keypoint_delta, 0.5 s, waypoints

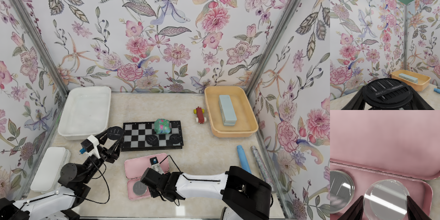R -17 870 307, -21 87 45, 92 2 39, 62. L -179 622 396, 57 -36 74, 79 0 -62, 60. Camera 898, 1 77 64, 100 -1 0

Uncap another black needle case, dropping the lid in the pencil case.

R504506499519502508494498497 L500500500494499504505498495
